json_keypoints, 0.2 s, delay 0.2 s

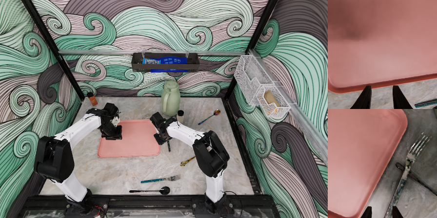R 338 -63 62, 28 6 -96, 50 -86 9, 32. L 323 198 99, 8 -15 -99, -1 -99 15, 32. Camera -116 -58 877, 65 -1 -76, -1 -100 1
{"right": {"points": [304.2, -70.6, 176.6, 324.8, -40.4, 59.3, 351.1, -85.5, 64.0]}, "left": {"points": [313.7, 215.8, 217.7, 322.7, 172.0, 103.3, 323.2, 223.9, 95.5]}}

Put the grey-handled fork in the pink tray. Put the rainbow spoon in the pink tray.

{"right": {"points": [333.0, -118.5, 194.4, 380.3, -96.2, 83.2, 393.0, -146.8, 91.0]}, "left": {"points": [317.8, 164.6, 207.0, 350.8, 122.1, 96.6, 347.1, 174.0, 88.1]}}
